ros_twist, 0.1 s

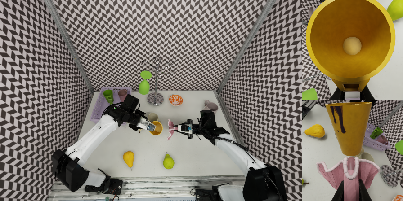R 296 -75 197, 15 91 -40, 89 6 46, 18. L 296 98 227, 27 -54 -79, -80 33 -51, 23. Camera -69 44 879, 63 5 -77, 9 -100 1

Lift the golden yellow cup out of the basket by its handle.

right_twist: {linear: {x: 0.000, y: 0.000, z: 0.000}, angular: {x: 0.00, y: 0.00, z: 0.00}}
right_gripper: {position: 0.000}
left_twist: {linear: {x: 0.000, y: 0.000, z: 0.000}, angular: {x: 0.00, y: 0.00, z: 0.00}}
left_gripper: {position: 0.000}
